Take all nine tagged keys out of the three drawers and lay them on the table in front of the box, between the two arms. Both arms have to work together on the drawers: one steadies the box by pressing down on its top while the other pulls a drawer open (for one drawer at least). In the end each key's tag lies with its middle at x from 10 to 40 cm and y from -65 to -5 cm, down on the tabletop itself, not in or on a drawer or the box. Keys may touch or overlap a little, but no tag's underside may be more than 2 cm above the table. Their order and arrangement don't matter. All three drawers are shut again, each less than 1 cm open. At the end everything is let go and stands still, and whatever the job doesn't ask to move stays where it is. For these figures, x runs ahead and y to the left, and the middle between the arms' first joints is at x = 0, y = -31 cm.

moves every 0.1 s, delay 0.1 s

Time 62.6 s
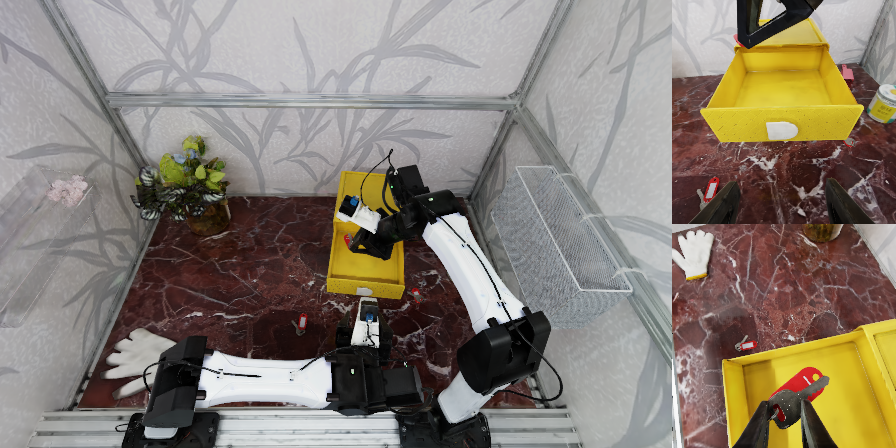C550 R514654361438575522533500594025 L517668326509535593599501490064

R546508484498504499500
R544512483497503499500
R544513481496503499500
R543512480496503499500
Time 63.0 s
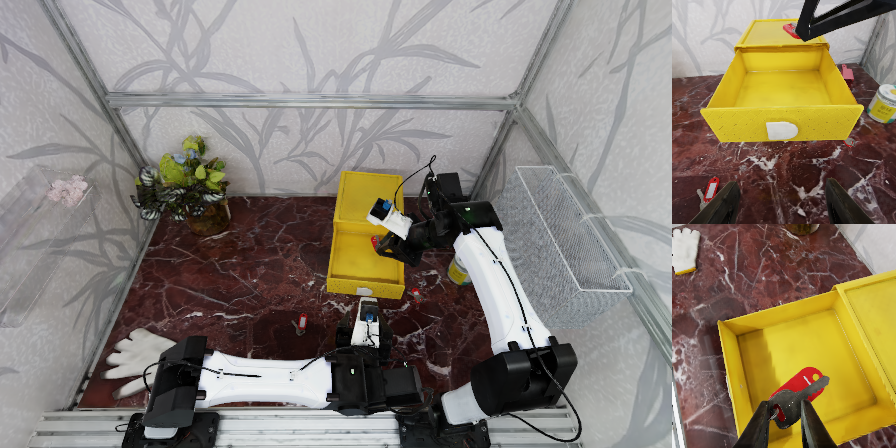C550 R527654358439575527540499592025 L517668326509535593599501490064

R543510479496503499500
R542511478496503500500
R541512477496503500500
R540513476495502501500
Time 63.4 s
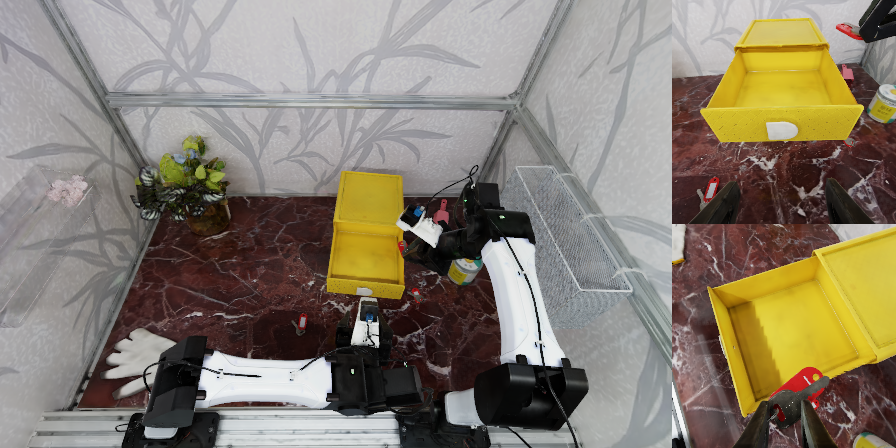C550 R544654353443575534548497588025 L517668326509535593599501490064

R536521477495502501500
R532531479495503502500
R527536480495503502500
R517541485497503502500
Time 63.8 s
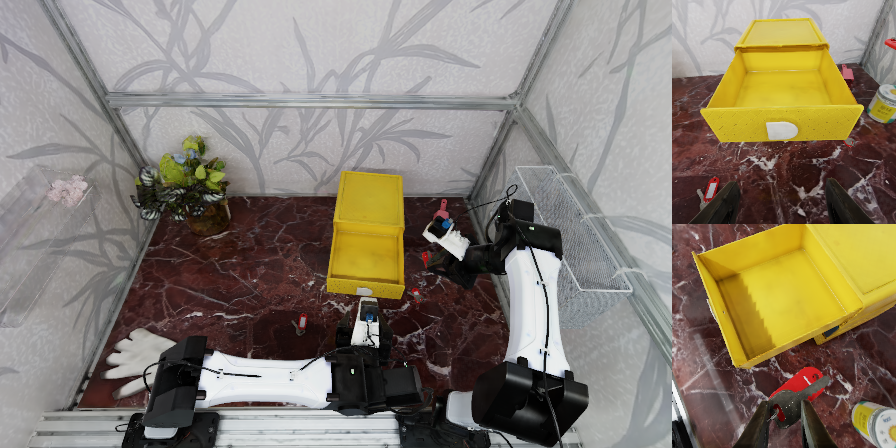C550 R556660348445575535554500584025 L517668326509535593599501490064

R509544492499503501500
R503548496500503501500
R504548501501505501500
R505549503501506501500
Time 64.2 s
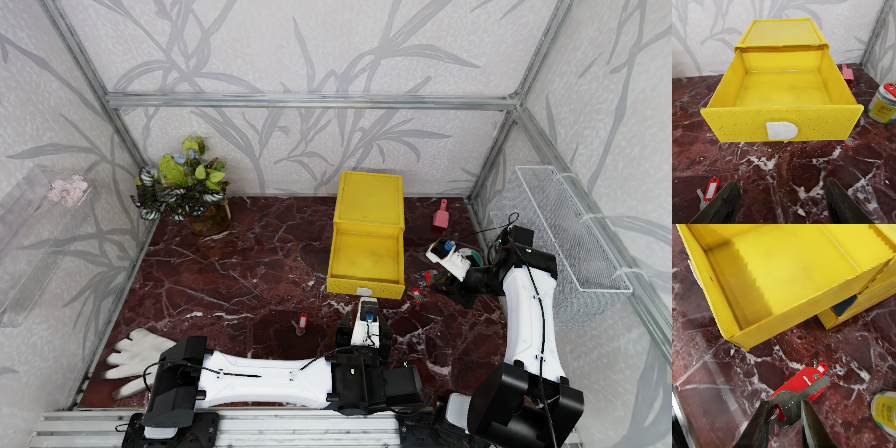C550 R557673345445575536556501583025 L517668326509535593599501490064

R505549504501507501500
R505548505501508501500
R505548505501508501500
R505548505501508500500
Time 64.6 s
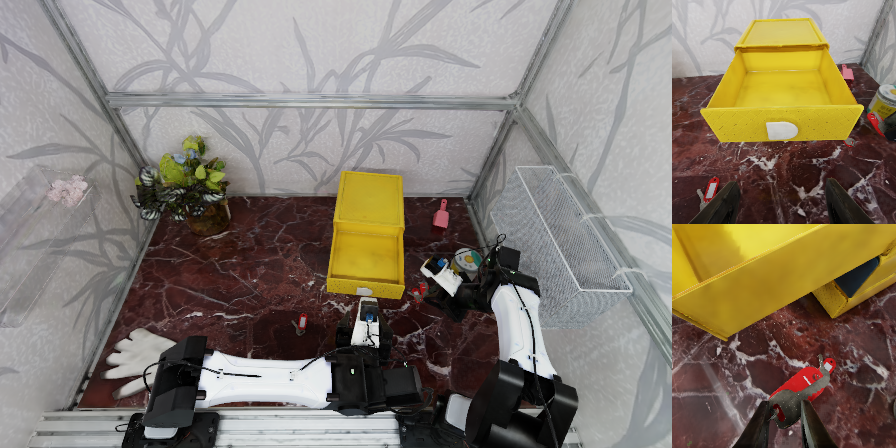C550 R557688345446575540560501580025 L517668326509535593599501490064

R505549504501508500500
R505549504500509500500
R505547504500508500500
R505537504499507499500
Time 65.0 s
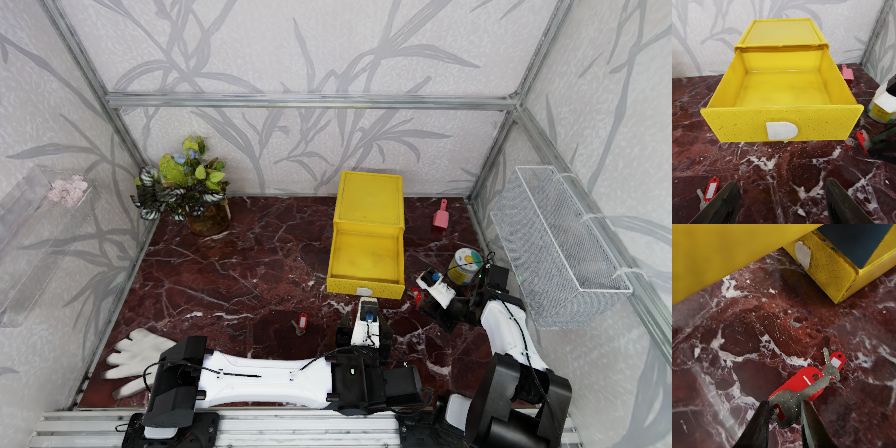C550 R557702345448573544566501575025 L517668326509535593599501490064

R506534503499506499500
R505531502499505499500
R504532498497504499500
R503530496496504499500
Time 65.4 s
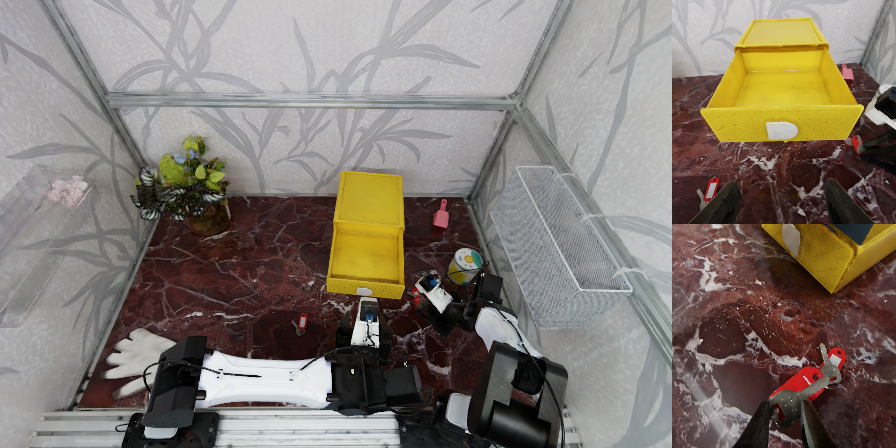C550 R558709347450572548569499573025 L517668326509535593599501490064

R503526496496503499500
R502522495496503499500
R502522494496502499500
R501522492495502499500
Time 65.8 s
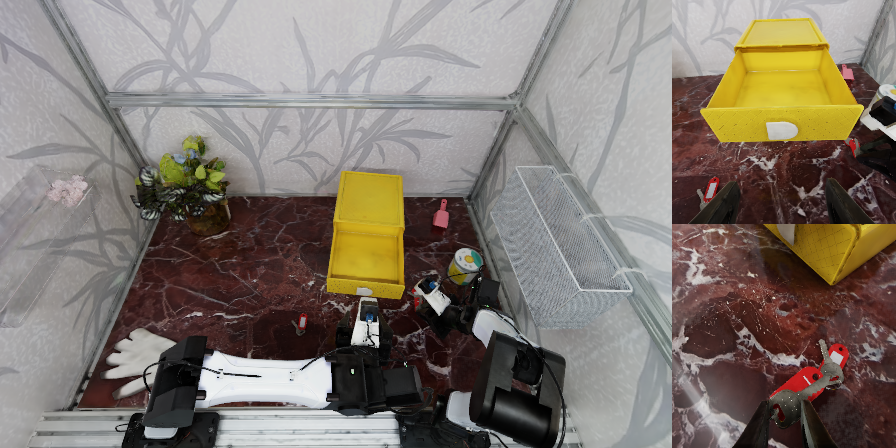C550 R559712348451572550570497572025 L517668326509535593599501490064

R500524492495501500500
R500524491494501500500
R500522491494501500500
R500518491495501500500
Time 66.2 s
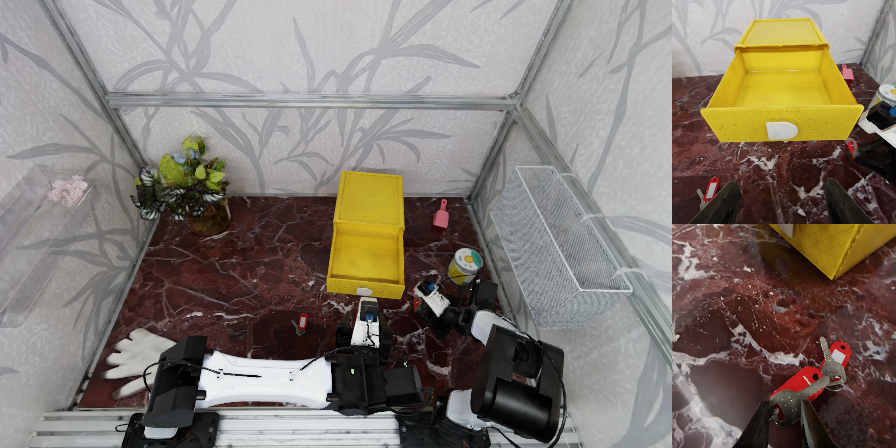C550 R559715348451572550570498572025 L517668326509535593599501490064

R500516490495501500500
R499515489495501500500
R499516489494501500500
R499515489494501500500
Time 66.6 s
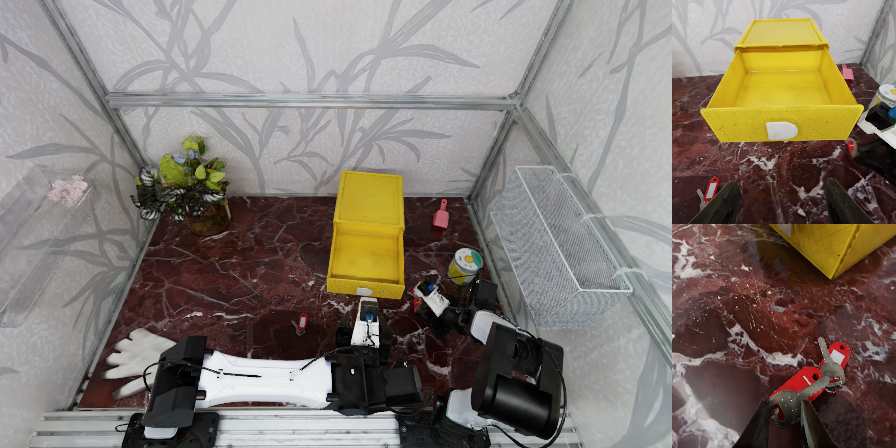C550 R559715348451572550570497572025 L517668326509535593599501490064

R500513490494501500500
R501508494497501499500
R501504497
R501502498
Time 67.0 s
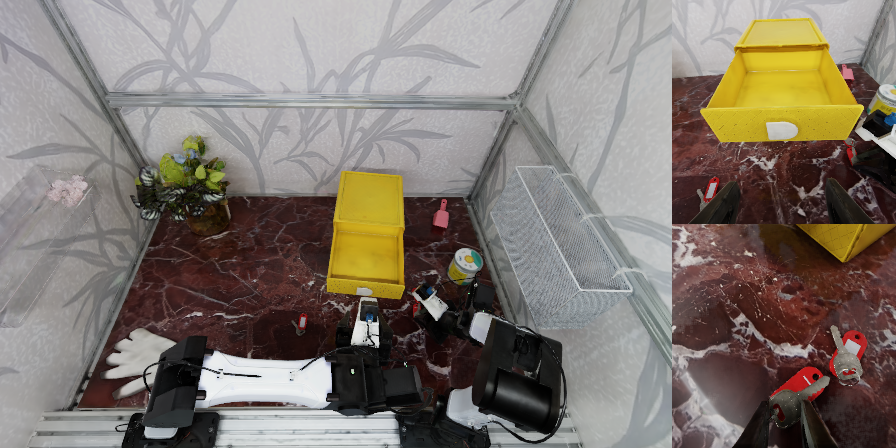C550 R559719346452574547570500571025 L517668326509535593599501490064

hold
hold
hold
R500497500500500500521 L501509512503500500500
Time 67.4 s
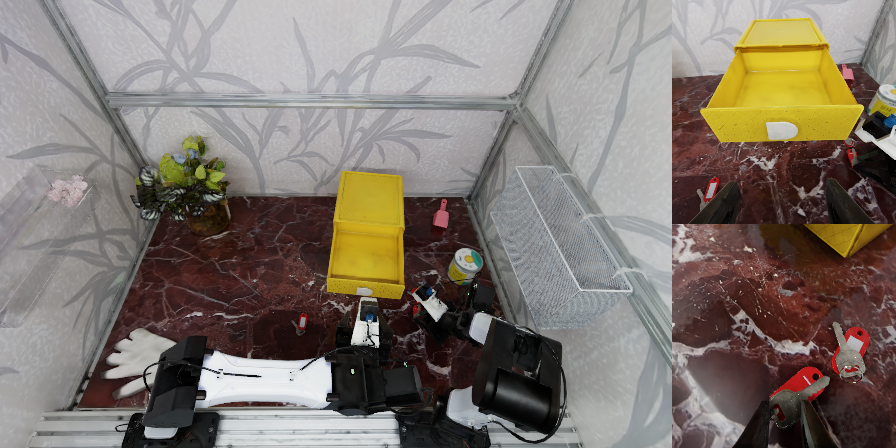C550 R559719346452574547570500571025 L517668326509535593599501490064

R500494500500500500521 L503518524507500499500
R500491500500500500513 L504524533509500499500
R500476501 L506509537509500496500
R500461502 L511492535507500493500
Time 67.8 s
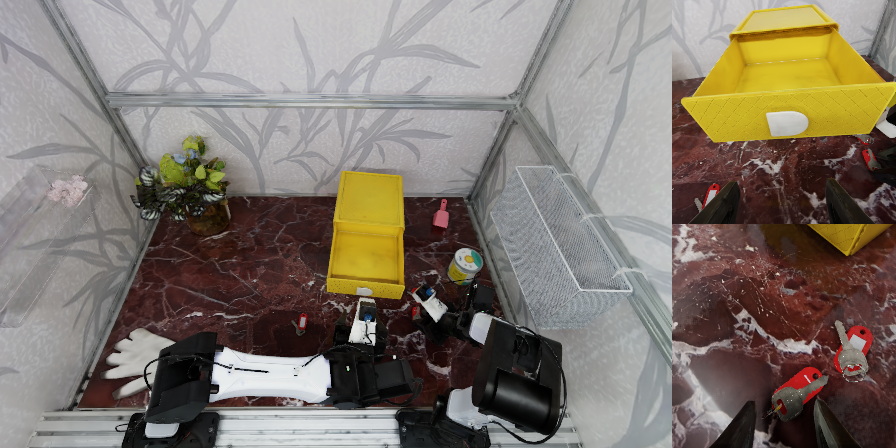C550 R559718345452575546570502571045 L515679334508532595599507490064

R501450504502501500500 L513485532506500493500
R500462501 L510487523504501495500
R498466495497501503500 L508493520502501497500
R497465493495501504500 L508498520
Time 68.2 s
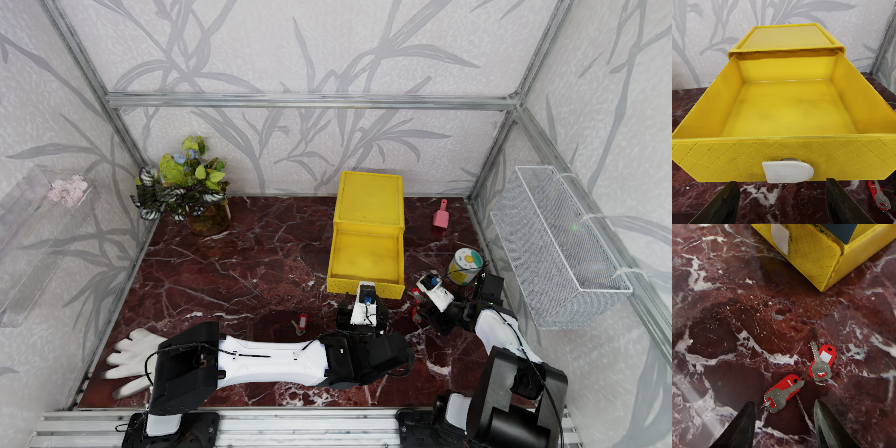C550 R560705347453573550571497571045 L517675342508526596600502491064

R497454495497501503500 L508501523
R497460497 L508502519
R496461495 L509501525500502498500
R495462493497501504500 L511499532500503497500
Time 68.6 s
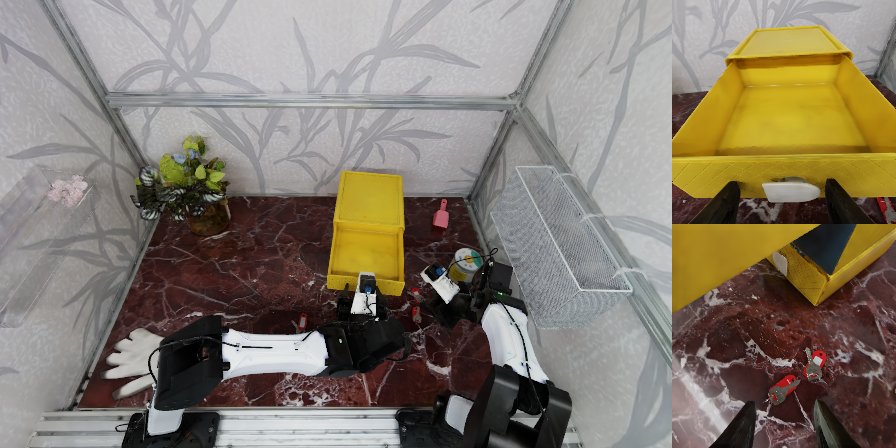C550 R560694347453573549571498570045 L517676348507527596600504492064

R496453495498501504500 L512498541500503497500
R496460496 L512496533500502496500
R495460495500501503500 L512495533500503496500
R494460494499501504500 L514494534501503496500
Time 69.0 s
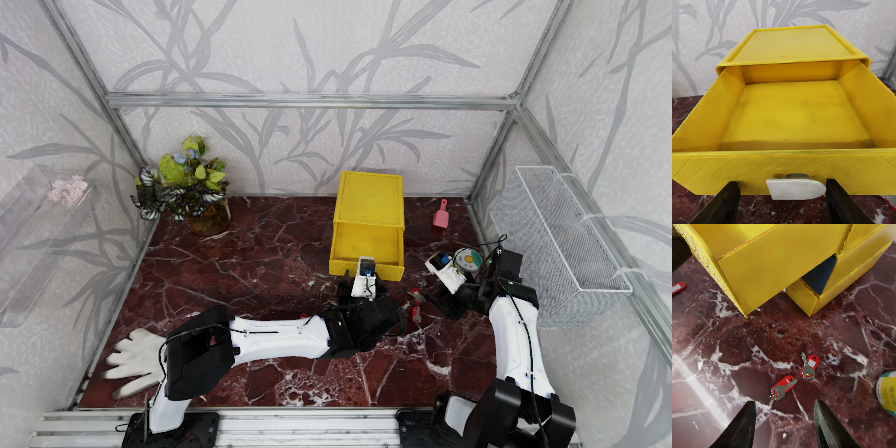C550 R560683348453573550572498570045 L517677359506527596600504492064

R495451496499501504500 L514495540501503496500
R495459497500501503500 L512495533501503496500
R492462502500501504500 L511495533501503497500
R488466507498501504500 L513494535501504497500
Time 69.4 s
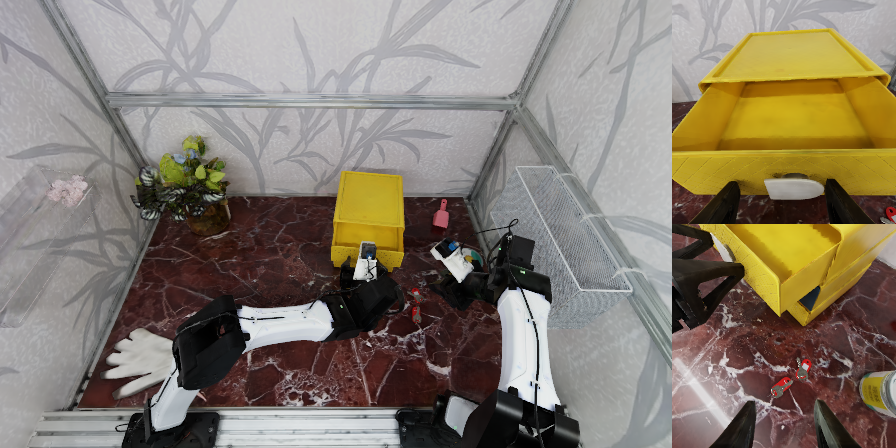C550 R560671348454573551573498568045 L519677369506528596600504493064

R487458515499501504500 L514494542501504496500
R490468512499501503500 L511495533501503496500
R490480517499502503500 L509495526501503496500
R487488524497502503500 L510495521501503497500
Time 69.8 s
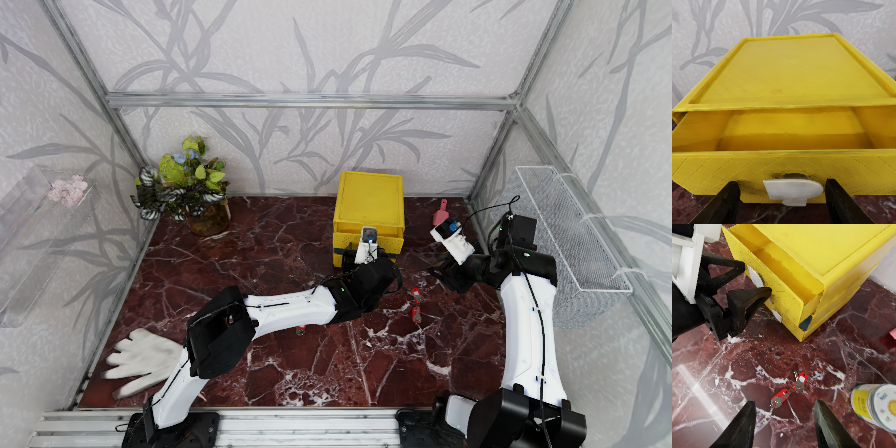C550 R557661353452571552573499568045 L520677379506528596600504493064

R484487535498502502500 L512495523501504497500
R490486531 L509496519501503497500
R491488533503504500500 L507497517501503497500
R490489536504504500500 L507497515501502498500
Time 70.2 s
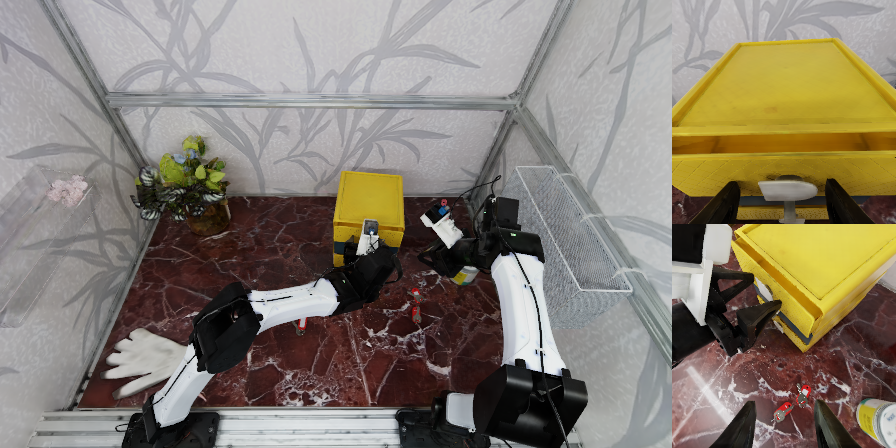C550 R553660362451572549573504568045 L521677384507528596600503492064

R486490545504503501500 L508497516501502497500
R491491537504503500500 L507497513501502498500
R491490538504503500500 L505498510501502498500
R490488540505503500500 L504498507501502498500
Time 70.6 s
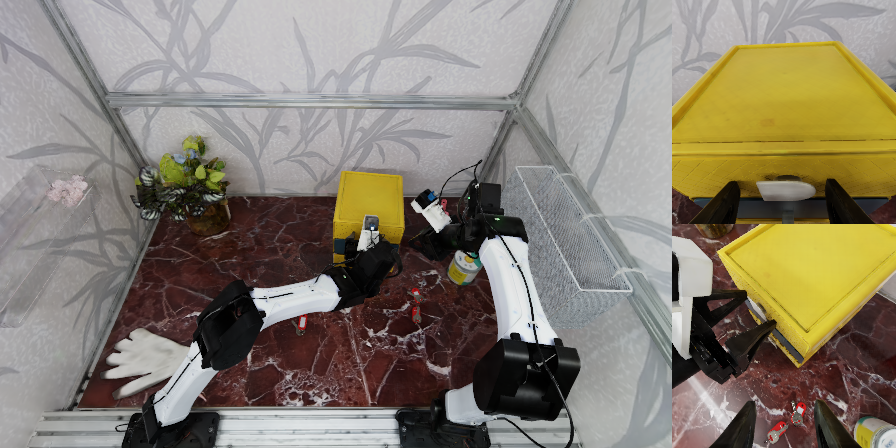C550 R549661372451572549574505567045 L522676387507527596600503492064

R486487547506502500500 L504498507501502498500
R489490537505502501500 L505498507501502498500
R489491536504502501500 L504498506501502497500
R488489539504503501500 L504498505501502497500
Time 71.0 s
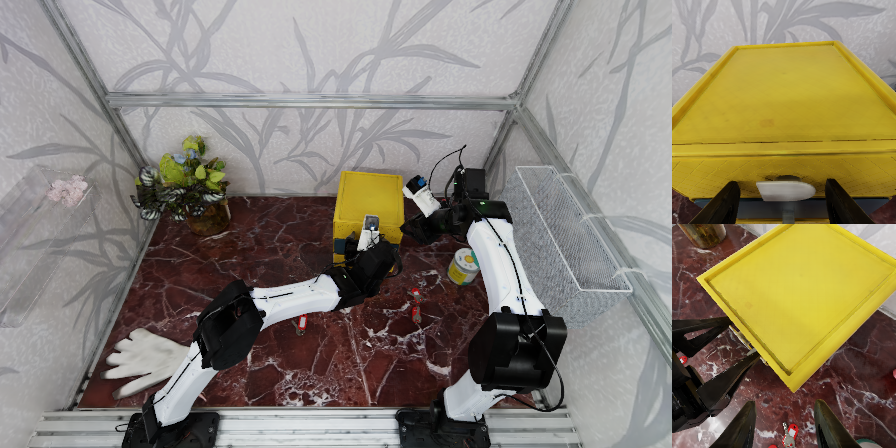C550 R545661383451572550574504567045 L522676387507528596600503491064

R484488547505502500500 L504498504501502497500
R487490537505502500500 L504498504501502497500
R488493536504502500500 L503509498501501497500
R488493538504502501500 L502520491
